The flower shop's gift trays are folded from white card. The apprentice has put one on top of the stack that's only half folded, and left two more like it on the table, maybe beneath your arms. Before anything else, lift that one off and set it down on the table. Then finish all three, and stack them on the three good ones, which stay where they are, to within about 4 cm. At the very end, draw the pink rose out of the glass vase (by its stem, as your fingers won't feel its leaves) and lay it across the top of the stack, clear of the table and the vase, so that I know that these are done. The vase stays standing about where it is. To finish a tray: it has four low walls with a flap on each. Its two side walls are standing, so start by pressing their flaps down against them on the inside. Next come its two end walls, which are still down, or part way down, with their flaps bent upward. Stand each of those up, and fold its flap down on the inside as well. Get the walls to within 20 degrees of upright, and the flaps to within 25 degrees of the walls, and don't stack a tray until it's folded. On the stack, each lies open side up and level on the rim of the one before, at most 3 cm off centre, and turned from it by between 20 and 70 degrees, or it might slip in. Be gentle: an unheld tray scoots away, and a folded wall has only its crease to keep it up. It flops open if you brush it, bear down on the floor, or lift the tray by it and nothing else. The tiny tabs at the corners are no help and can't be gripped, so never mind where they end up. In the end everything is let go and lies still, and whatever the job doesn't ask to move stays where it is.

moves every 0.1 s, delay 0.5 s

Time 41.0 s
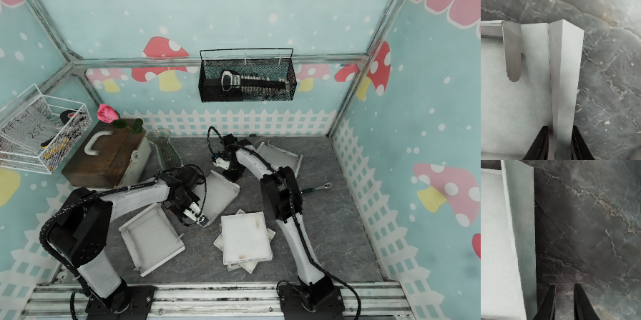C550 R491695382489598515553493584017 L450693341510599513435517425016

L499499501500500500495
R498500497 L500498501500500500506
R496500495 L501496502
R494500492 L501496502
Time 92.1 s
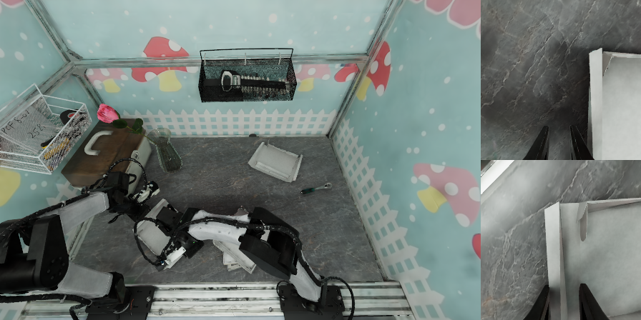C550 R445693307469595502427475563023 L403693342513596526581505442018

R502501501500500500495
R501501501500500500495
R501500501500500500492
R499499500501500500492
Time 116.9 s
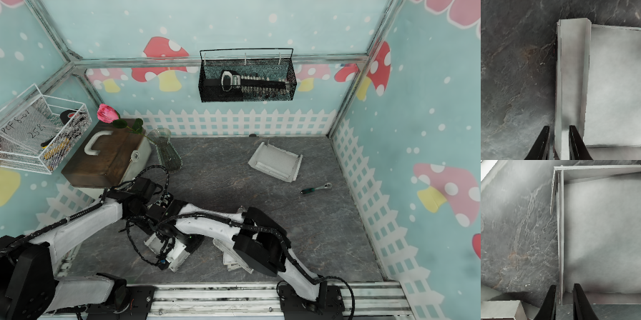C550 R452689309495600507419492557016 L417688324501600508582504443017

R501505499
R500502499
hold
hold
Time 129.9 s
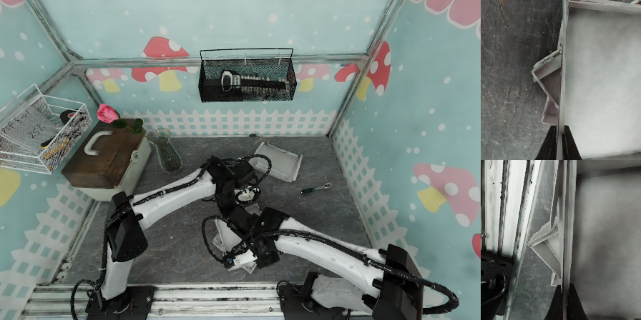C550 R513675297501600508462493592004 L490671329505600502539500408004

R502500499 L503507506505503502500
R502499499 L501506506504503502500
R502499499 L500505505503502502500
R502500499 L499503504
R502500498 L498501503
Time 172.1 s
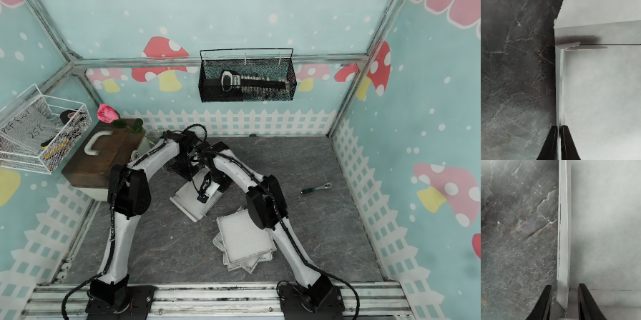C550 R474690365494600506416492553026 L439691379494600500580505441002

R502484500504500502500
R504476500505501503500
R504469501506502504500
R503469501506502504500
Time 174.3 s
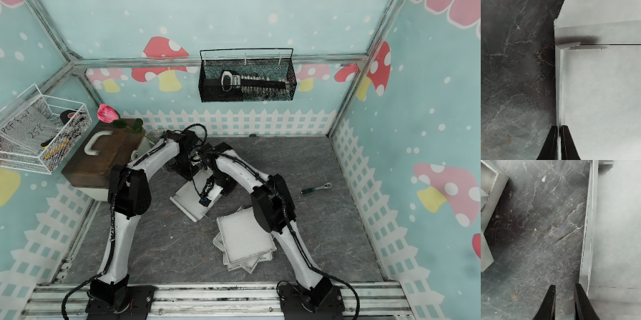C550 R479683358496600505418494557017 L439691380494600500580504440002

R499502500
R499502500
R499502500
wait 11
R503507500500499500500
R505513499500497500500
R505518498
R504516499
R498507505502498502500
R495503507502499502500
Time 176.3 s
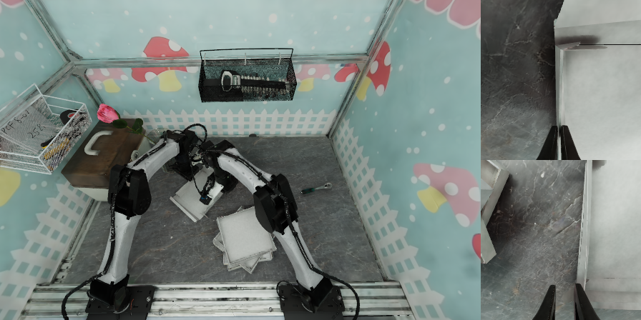C550 R479683359496600506418494557017 L439691380494600500580504440002

R492501508
R490501509
R490503508
R493503504
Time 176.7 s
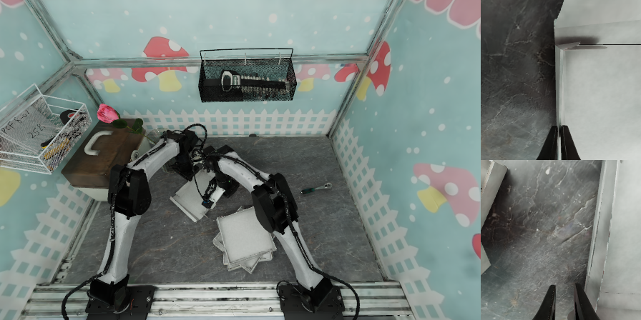C550 R481690358498600504418496557017 L439691380494600500580504440002

R497503500
R499502498497499498500
R498502498497499498500
R497502498
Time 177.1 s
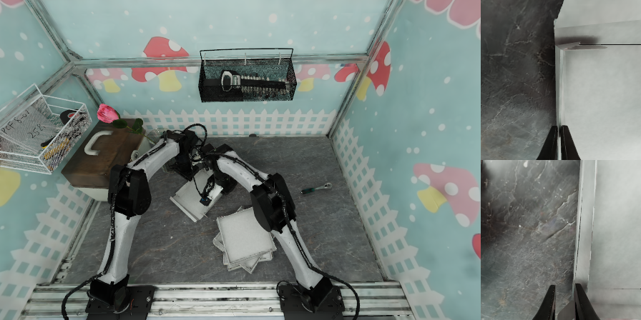C550 R477689362495600507418492556017 L439691380494600500580504440002

R497503498
R498503497
R498505496
R499506495
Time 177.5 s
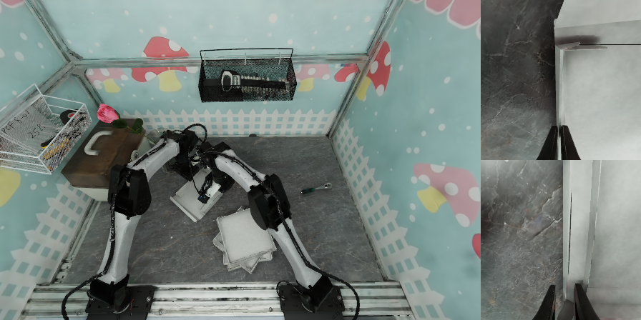C550 R476689364495600507418492556017 L439691380494600500580504440002

R500506494
R500505494
R500504494
R500504494
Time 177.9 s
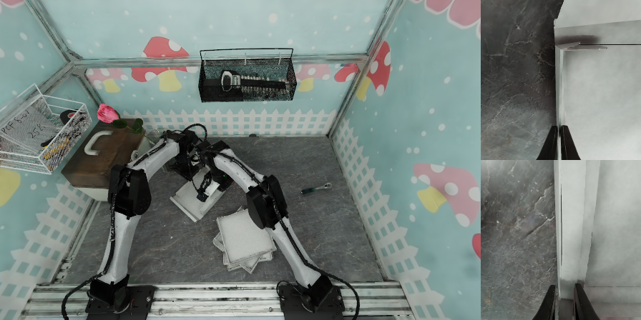C550 R474689366495600507418492556017 L439691380494600500580504440002

R500504495
R499503496
R500502498
hold
R500498501
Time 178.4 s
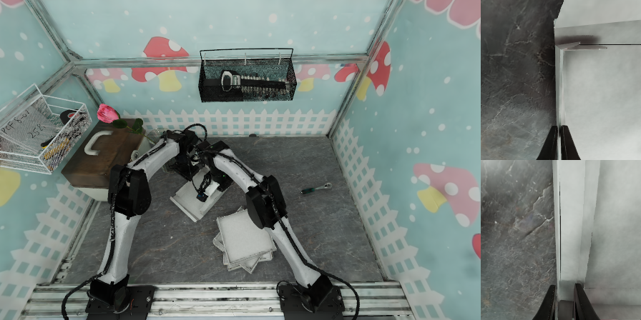C550 R474690365496600506418493556017 L439691380494600500580504440002

R500498501
R500498501
R500498501
R500498501
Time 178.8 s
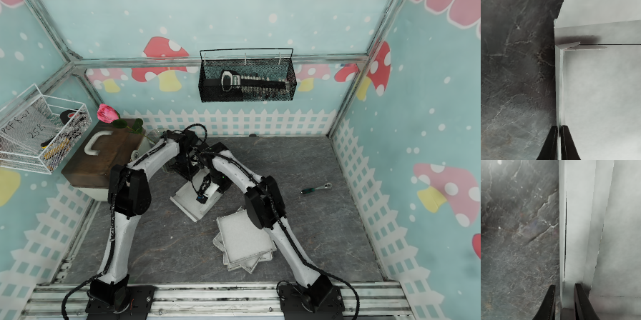C550 R474691364497600505417495556017 L439691380494600500580504440002

R499498501
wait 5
R501503499
R502505499
R501509499
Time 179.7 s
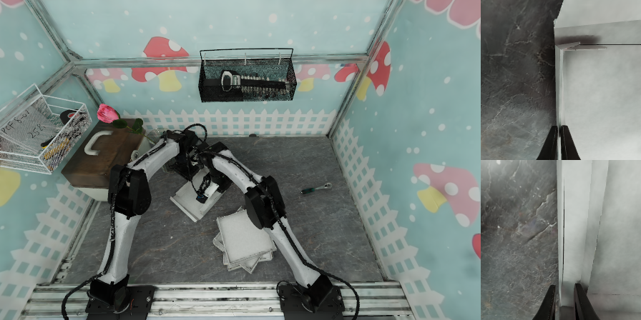C550 R474691364497600505417495556017 L439691380494600500580504440002

R500510500
R500506501
R500506501
R500505500
R499503501
R499501502
R499499502
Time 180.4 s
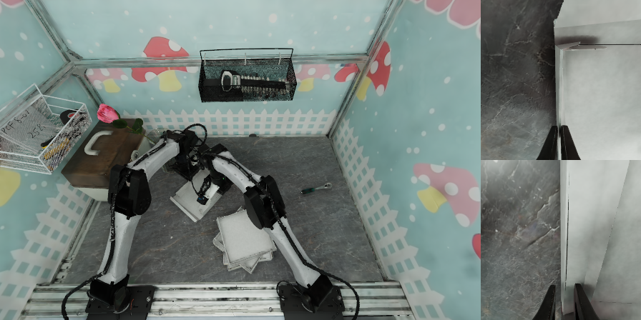C550 R475695364497600504417496556017 L439691380494600500580504440002

R499497502
R499496502502500501495
R499494502502500501495
R499495502502500502493
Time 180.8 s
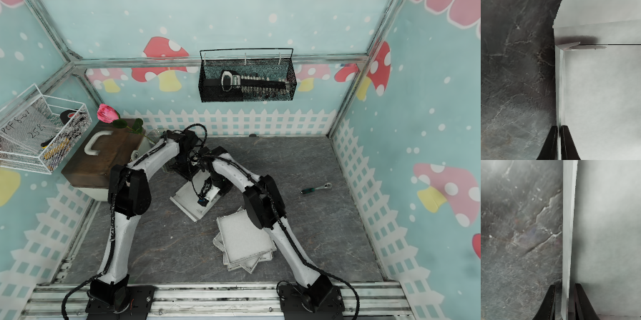C550 R475697363498600503417496556017 L439691380494600500580504440002

R499495502502500501494
R499494502502500501495
R499493502502500501495
R499494502502500501495
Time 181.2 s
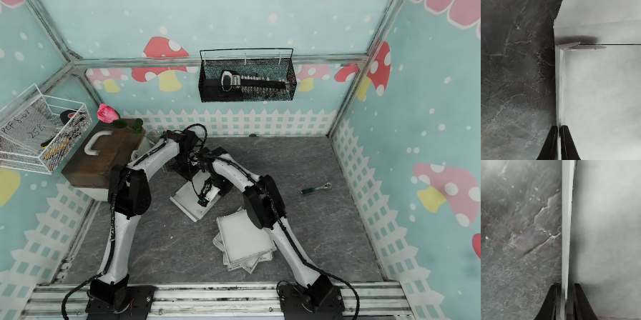C550 R475697363498600503417496556013 L439691380494600500580504440002

R498494502
R498494502
R498495502
R498494502501499501506
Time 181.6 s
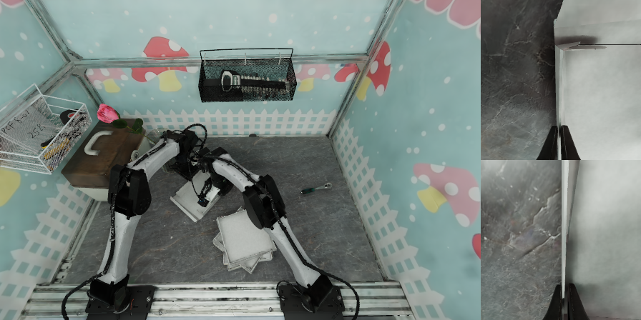C550 R475698363498600503417496556004 L439691380494600500580504440002

R498494502
R498495502
R498495502
R498497502
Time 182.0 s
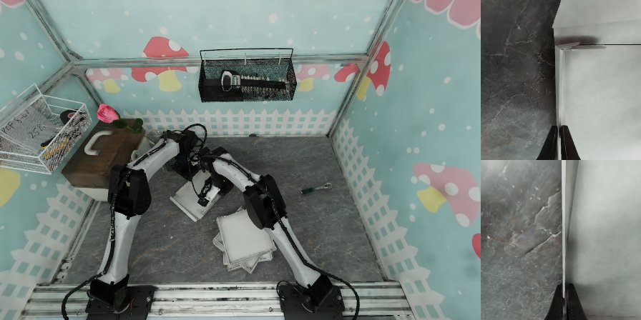C550 R475696363497600504418496557003 L439691380494600500580504440002

R498498501
R498499501
R498499501
hold
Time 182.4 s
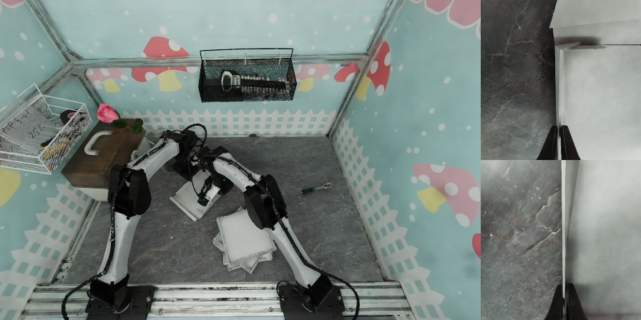C550 R475695364497600505418495557003 L439691380494600500580505440002

R498501501
R499503501
R499504500
R499505500
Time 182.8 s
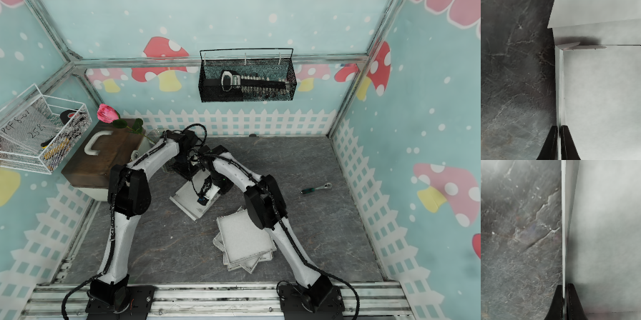C550 R475694364497600505418495557003 L439691380494600500580505440002

R499505500
R499505500
R499505500
R499505500
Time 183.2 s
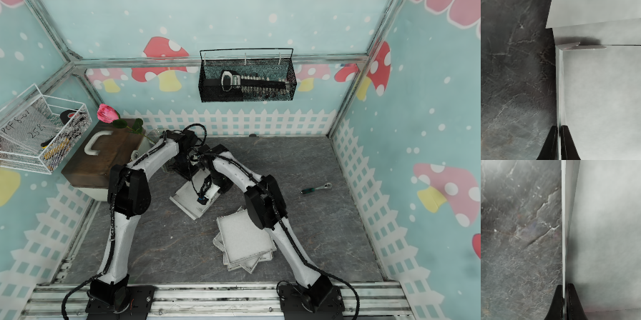C550 R475694364497600505418495556003 L439691380494600500580505440002

R500505499
R500505499
R500504499
R500504499
R500503499 L501500499
R500503499 L501500499
R500502499
L501500499
L501500499
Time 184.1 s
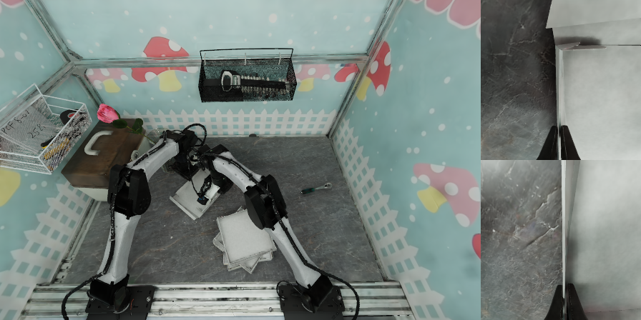C550 R475694364497600505418494556003 L439691380494600500580505440002

hold
hold
L502500499
R499499501 L502500498
R498500500500500501531 L502500498500500499533
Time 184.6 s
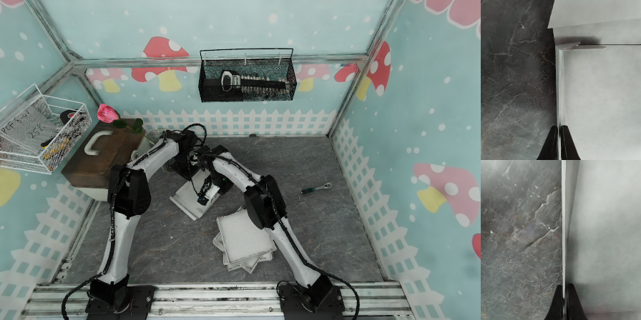C550 R475695364497600505418495556003 L439691380494600500580505440002

R499499500500500501531 L502500498500500499533
R501498499500501500520 L500500500500500500520
R505498497 L496498503
R506499497499502498500 L493497505502498501500
R506499497499502498500 L494498504502498501500
R505486498501502499500 L497485503
R503472499503501501500 L498472503
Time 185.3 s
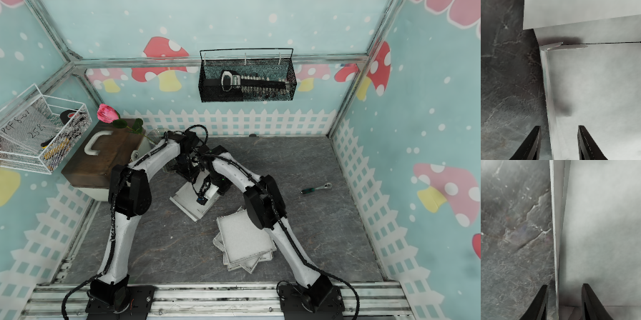C550 R473695365494600506417492555033 L441692378496600498579502439034

R506465501504508504500 L492468503503506501500
R508459505505515508500 L485470503503515501500
R511460509505520511500 L477480496502521502500
R510466514505523513500 L473479495503525502500
R509476519504525513500 L473479492505527501500
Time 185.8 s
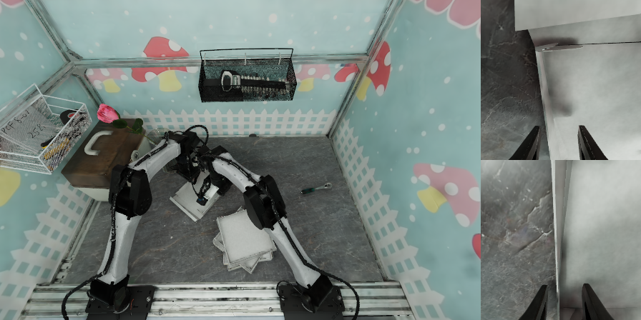C550 R474695364495600505417493555034 L441690379496600499579503439035

R507483520503525513500 L477480494507529500500
R503486520503525514500 L479485492508529500500
R501486521503525514500 L481488492509530500500
R499484524504525515500 L483490488509530500500
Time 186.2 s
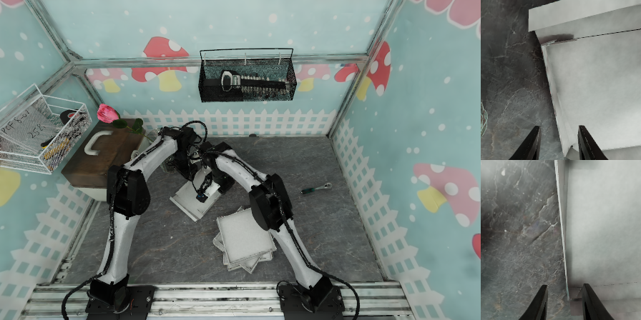C550 R477686364490599508426487566034 L437686378495600499569502427035

R497482527504525515500 L485489487510530499500
R495483527503525515500 L489489486510529499500
R494483528502525514500 L491490484510529499500
R491483528501525514500 L496491483509529499500
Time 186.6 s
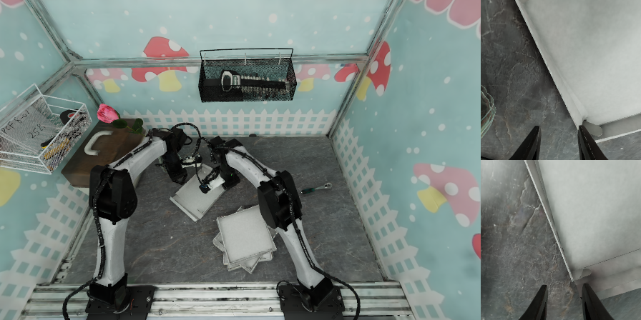C550 R481686369485598511445483582034 L431684372496600501547503412035

R489484529501525513500 L499492481509529499500
R487490528499525513500 L504492481509529498500
R487498526497525511500 L508492480508529498500
R486502523495525510500 L513493481508530498500
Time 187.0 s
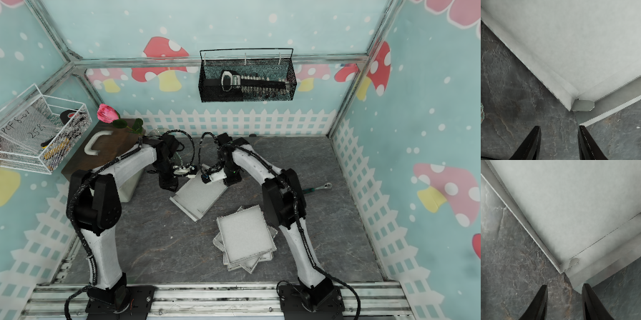C550 R483684376478596516471478593034 L427683363498600506517506402035

R486501522495525510500 L518493481507530498500
R486498519495525510500 L520494482506530497500
R487498516494524509500 L520494485506528497500
R490498513496519507500 L516495491505521497500
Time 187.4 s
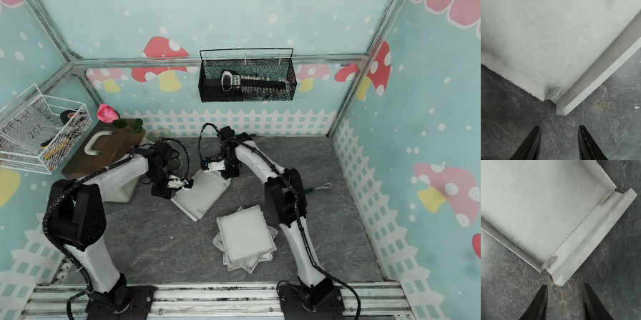C550 R480681382473594521495477597034 L426682354501599510491510401035

R491500511496518506500 L516497493505519497500
R492502508495517505500 L515498495504518497500
R490502509496516505500 L515498494504517497500
R491502507498512504500 L513497496504514497500
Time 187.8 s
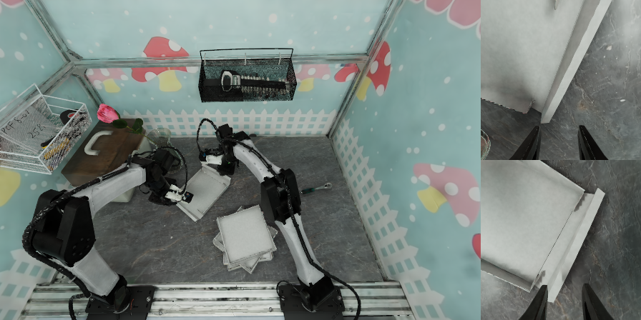C550 R478682387471593523516481597034 L430682348504599513467514407035

R492503505498511504500 L511497497504513497500
R491503505498511504500 L511498498503513497500
R491505506498512504500 L512500497503514497500
R490506507498513504500 L513501497503514497500
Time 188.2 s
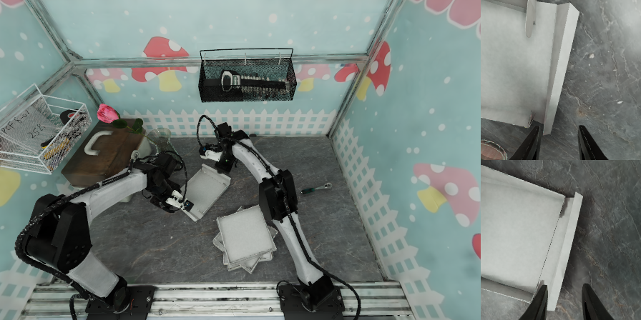C550 R477682389472593523533487593034 L434683345507599514449516415035

R491504508500510503500 L511500497503511498500
R492501509502507503500 L509498498502507498500
R494498510503504503500 L506496500502504497500
R495497511504503502500 L505496500502503497500
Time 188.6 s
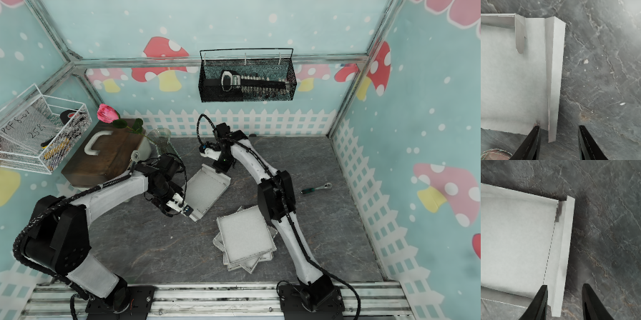C550 R476684388472594522543492590034 L436684344509598515440517422035

R495498510504502502500 L504496499501502497500
R495497510504502502500 L504496499501501497500
R496498508504501502500 L503496499
R497499506 L503497499
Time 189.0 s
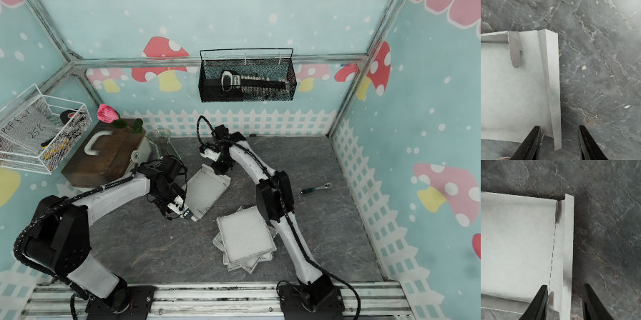C550 R475685387473594521548495588034 L437684344510598515435518426035

R499500504
hold
R501502499
R501503498
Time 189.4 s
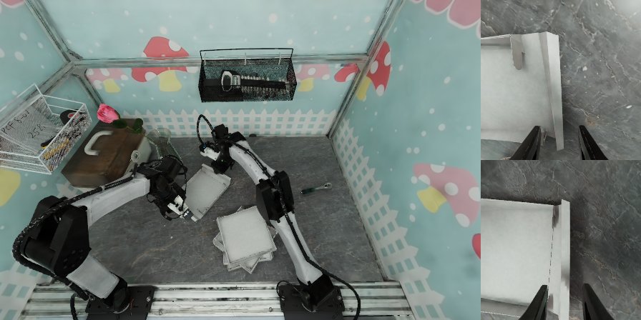C550 R475684389472593523550494587034 L438684344512598515434520427035

R501503497
R501502498
hold
R500497500
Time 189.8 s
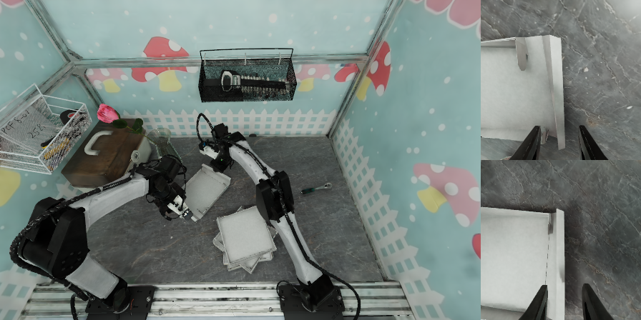C550 R474684391471592526550492586034 L439683343513598516434520427035

R500497500
R500497500
R500497500
R500497500
